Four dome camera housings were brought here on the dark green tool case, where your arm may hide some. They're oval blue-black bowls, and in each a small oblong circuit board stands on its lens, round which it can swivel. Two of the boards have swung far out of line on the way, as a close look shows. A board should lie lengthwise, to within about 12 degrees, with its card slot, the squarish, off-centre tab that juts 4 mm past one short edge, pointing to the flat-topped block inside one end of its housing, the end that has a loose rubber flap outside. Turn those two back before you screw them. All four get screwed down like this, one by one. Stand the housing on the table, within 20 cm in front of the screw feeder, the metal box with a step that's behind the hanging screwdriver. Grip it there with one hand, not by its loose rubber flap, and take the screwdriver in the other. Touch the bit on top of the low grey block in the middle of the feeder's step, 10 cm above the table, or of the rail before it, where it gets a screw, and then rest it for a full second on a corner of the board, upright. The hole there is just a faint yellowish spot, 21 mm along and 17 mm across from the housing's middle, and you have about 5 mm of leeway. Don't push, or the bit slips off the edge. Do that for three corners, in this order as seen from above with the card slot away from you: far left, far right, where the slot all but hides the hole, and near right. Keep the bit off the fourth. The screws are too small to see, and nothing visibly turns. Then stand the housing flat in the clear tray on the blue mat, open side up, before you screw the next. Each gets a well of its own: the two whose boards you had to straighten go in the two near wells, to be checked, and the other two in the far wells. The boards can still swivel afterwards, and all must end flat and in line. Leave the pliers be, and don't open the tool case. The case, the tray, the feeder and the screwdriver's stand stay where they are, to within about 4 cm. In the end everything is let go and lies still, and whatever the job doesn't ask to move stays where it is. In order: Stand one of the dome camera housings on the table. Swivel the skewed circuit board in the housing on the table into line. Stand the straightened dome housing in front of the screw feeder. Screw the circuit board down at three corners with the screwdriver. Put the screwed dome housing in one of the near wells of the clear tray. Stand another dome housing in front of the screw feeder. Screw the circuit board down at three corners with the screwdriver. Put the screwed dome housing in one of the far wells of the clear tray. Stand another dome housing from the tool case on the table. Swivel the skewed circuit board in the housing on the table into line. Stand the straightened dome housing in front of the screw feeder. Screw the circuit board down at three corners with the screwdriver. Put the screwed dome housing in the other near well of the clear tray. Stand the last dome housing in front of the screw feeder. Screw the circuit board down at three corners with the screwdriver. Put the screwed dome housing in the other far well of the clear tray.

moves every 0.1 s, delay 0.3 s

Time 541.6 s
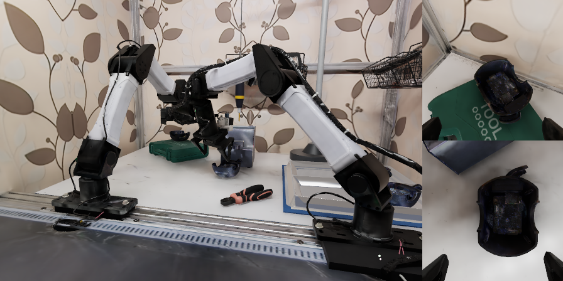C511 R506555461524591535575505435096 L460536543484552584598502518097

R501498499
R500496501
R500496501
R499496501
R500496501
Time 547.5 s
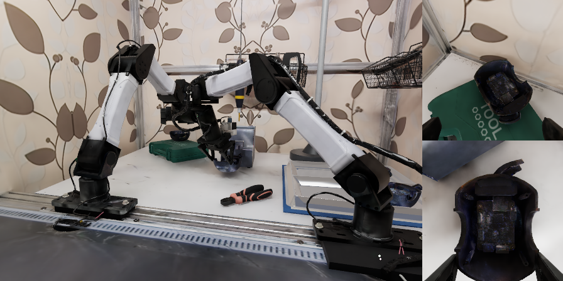C511 R510559462531591529573497432076 L460536543484552584598501518097

R498492500
R498492501
R499494501
R500494501
R500494501
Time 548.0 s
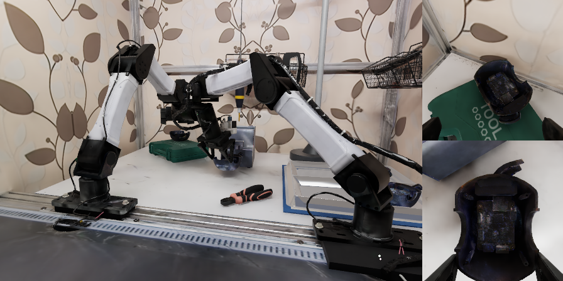C511 R510558462530591528573497432076 L460536543484552584598501518097

R499495500
R499496500
hold
hold
R500502500
R500502500
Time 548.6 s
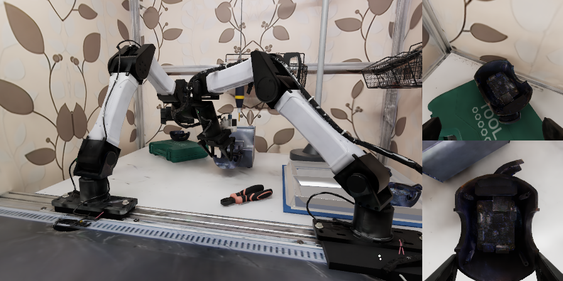C511 R510556462530591529573498432076 L460536543484552584598501518097

R500502500
R501502500
R501502500
R500502500
R500502500
R511499491500503500490
R523495482500506500490
R531490474500509500490
R531483476503511503490
R531484478504512503490
R522491486503510503490
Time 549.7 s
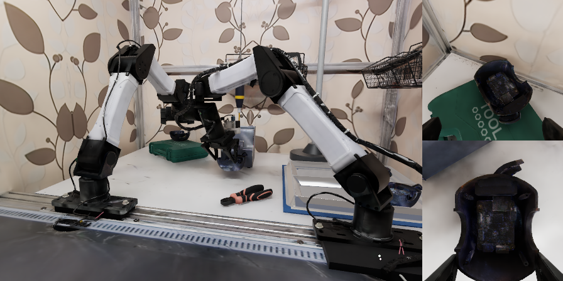C511 R515557457532591526572494431076 L460536543484552584598501518097

R522497485502510502490
R524501482502511501490
R532502474501512500490
R524498482502510501490
R524497483502510502490 L501499501501499500500
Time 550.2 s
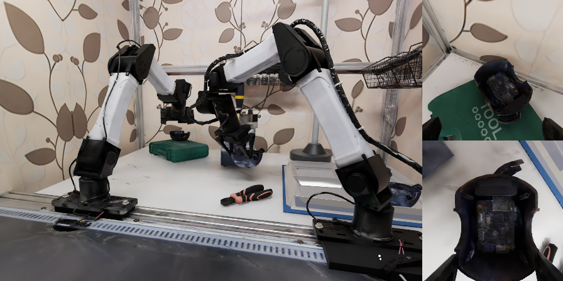C511 R526551449533591525565497424076 L460536543484552584598501518097

R526499482502511502490 L502498503502498500500
R533503474501512500490 L502497504503497500500
R525502480501510500490 L502497504503497500500
R524501481501510500490 L503496506504494500500
R526501480501511501490 L504496508505492501500
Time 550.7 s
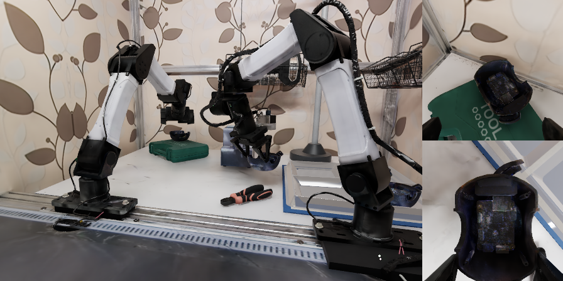C511 R538551439536591522556498417076 L460536543484552584598501518097

R534503473500512500490 L506495510506490501500
R527501479500510500490 L507499509505492501500
R525501480500510500490 L508509509504490501500
R527503478499510500490 L507516510504488502500
R534505471498512499490 L508518512505486503500
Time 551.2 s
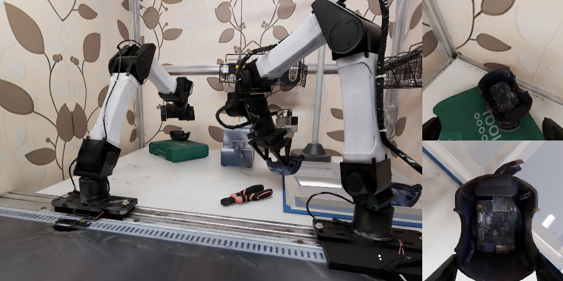C511 R549550429538591518546499411076 L460531545478547585597500525097

R526503477499510499490 L507516509504488503500
R524506478499509499490 L506514509505486503500
R524511478498508499490 L505511510506485503500
R527513476497509498490 L506511510506484503500
R519516484498507499490 L507518508505484504500
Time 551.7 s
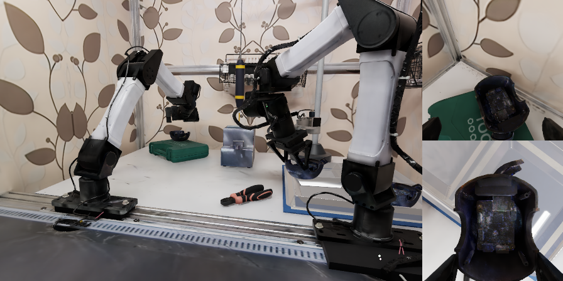C511 R560550421538591516536501407076 L462533547468542585594500535097

R510517492499505499490 L506522505503484505500
R505519496499504499490 L504525504501485506500
R503517498499503499490 L502525501500487506500
R502515499 L501524500499488506500
R502515499 L502524500499488506500
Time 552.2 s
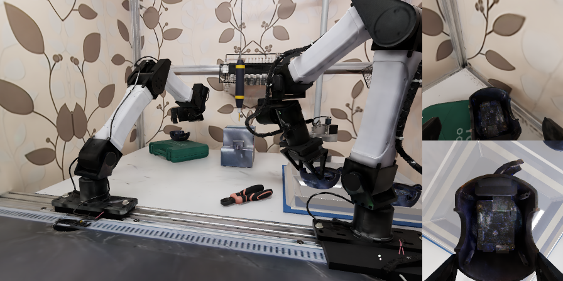C511 R567555414540591512530499405076 L465532552454533583587496550097

R502515498498502499490 L504524500499489506500
R503515498498502498490 L505525499498490506500
R503513497497502498490 L504527497497491507500
R503512498497502498490 L504527497496491507500
R503510498497502498490 L502526496496493507500
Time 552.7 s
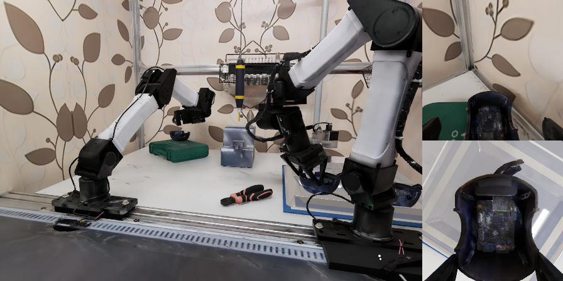C511 R567558414539591513529502404076 L466534554443527578580496560097

R503509497497502498490 L502525495495495506500
R503507496496502498522 L501524494495497505500
R503507496496502498522 L502522495495497505500
R504507495496502497516 L503522496496498504500
R503507495496502497500 L503522496496498504500
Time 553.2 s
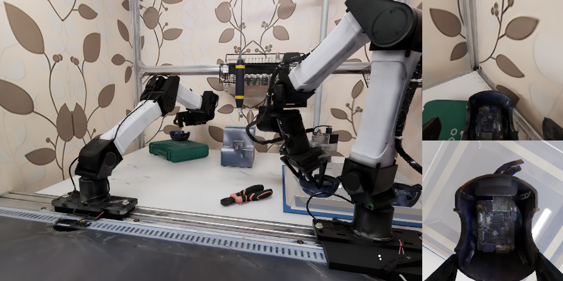C511 R567560415538591514529503404078 L466535555438525574576497565097

R503505496497502498500 L504520497496499504500
R503503497 L503514498497499503500
R502501498 L501505499
R502501498 L499496500
R501501498 L499493501
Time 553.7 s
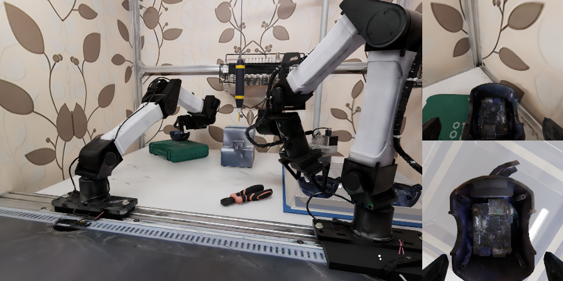C511 R568561414540591512528500404096 L467541554435526572575502566097

R501500498 L499494501
L499494501
L499497500
L499497500
L499497500
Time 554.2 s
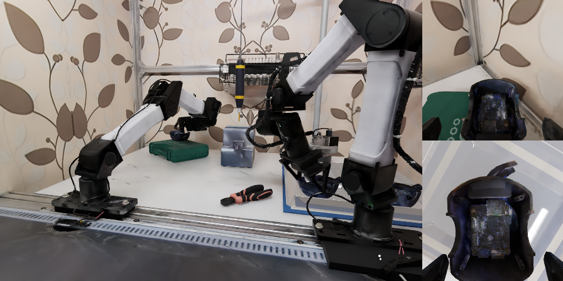C511 R568562414540591511527500404096 L467542553435525571574503567097

L499498500
L499498500
L500498500
L500498500
L500498500
L500498500
hold
L500498500
L500498500
L500497500
L500497500
L500497500
L500497500
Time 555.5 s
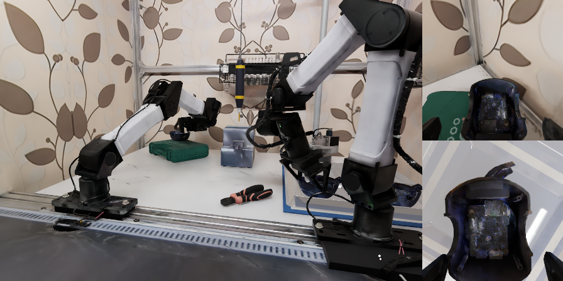C511 R568562414541591510527499404096 L467542553435525571574503567097

L500496500
L500496500
L501496500
L500498500
hold
hold
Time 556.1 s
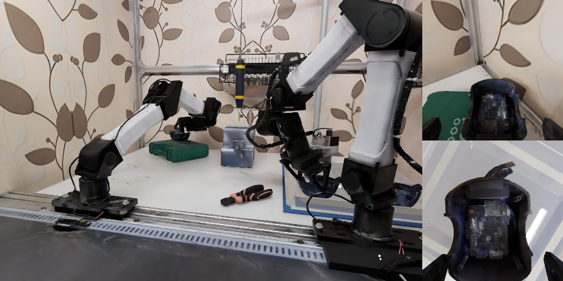C511 R568562414541591510527499404096 L467541553435525571574503567097

hold
R497495502 L501504501
R494490503 L500506502
R489477503 L500509503
R483467503500499500500 L500512503
R483463501500495498500 L500515504
R486464498500493496500 L499518504
R494469499501488492500 L498524505
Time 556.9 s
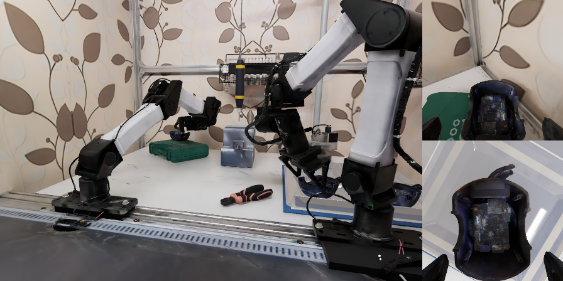C511 R567558415541591511527500404096 L467541554435525572574502567097

R499472503503483489500 L497529505497501501500
R502473508505480487500 L495534506496501502500
R501472511507477487500 L494539506495501502500
R500470515508475488500 L493539507495500502500
R499470516509474489500 L494541506495500503500
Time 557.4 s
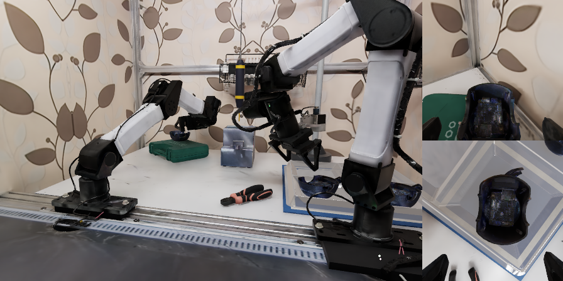C511 R561547415544588517539498408096 L467540554436524573575498567097

R499470517510474489500 L496541505494500503500
R498471518512473489500 L498537504494501503500
R497473518512473490500 L498532503495501503500
R497475518513474490500 L498528503495501502500
R495474519513474490500 L498529503495501502500
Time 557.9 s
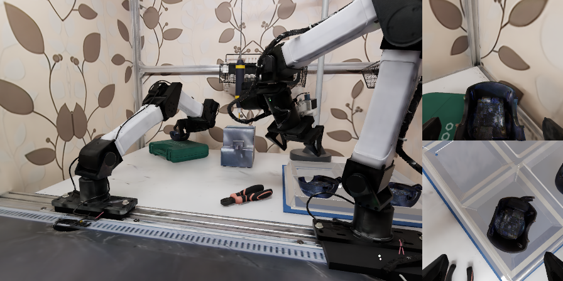C511 R561539419547580537564498423096 L466543556435524573574498567097

R493474520514474491500 L497529502494501502500
R492473520515473492500 L497527502495500502500
R491473520516473493500 L498520501496500502500
R490471521517473494470 L499509501
R489470522517474495470 L501497501
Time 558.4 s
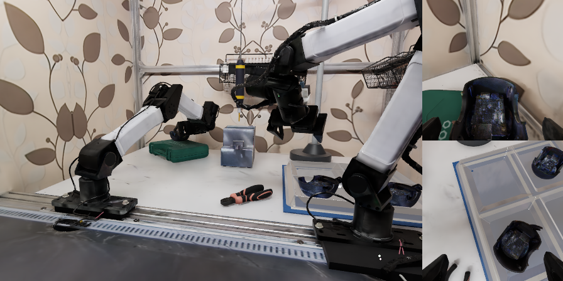C511 R562531422540570559584498446096 L466547556436524573575499567097

R488469523517474496484 L501491501
R486468523517474497500 L501493500
R483468522517472499500 L500497499
R481466522518471501500 L500498499
R480465521519470502500 L500497499
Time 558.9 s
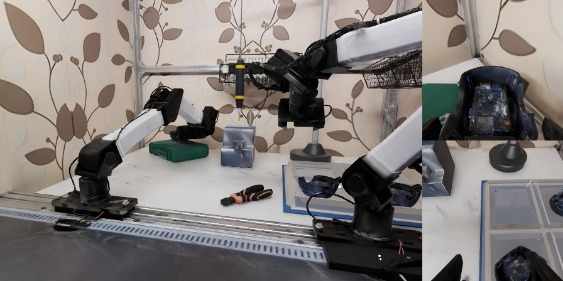C511 R562525426524557578596497473067 L465552556435526572575502566097

R478462520520469503500 L500497499
R477461519520468504500 L500497499
R475459518521467505500 L500497499
R474457517522466506500 L500497499
R473456514522466506500 L500497499
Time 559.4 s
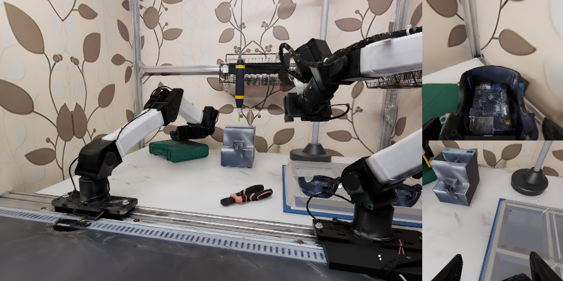C511 R562519431502547588600498499067 L465552556435526572575503566097

R474459510520471505500 L500497499
R474461507520473505500 L500497499
R476465506518476504500 L500498499
R481466506518478504500 L500497500
R484467505517481504500 L500496500
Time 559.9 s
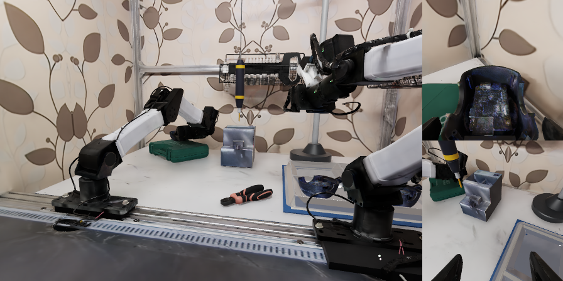C511 R561512436476534591597503525067 L465552556435526572575503566097

R484466504517481504500 L501496500
R485466503517482503500 L500496500
R486467502517483503500 L500496500
R488468501516486502500 L500496500
R489470499515489501500 L500496500
